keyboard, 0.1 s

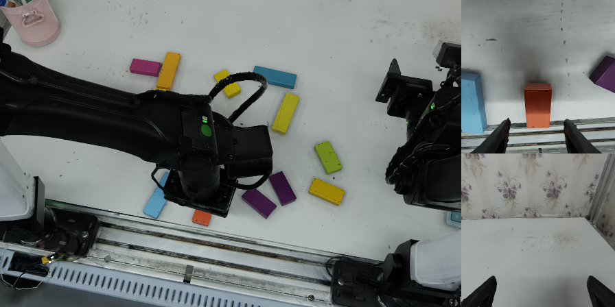R 329 589 443, 21 18 96, 98 0 -21, 91. L -49 677 235, -1 100 0, 96 1 -28, 54. Camera 720, 0 90 43, 100 0 0

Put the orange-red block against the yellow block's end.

L> f5
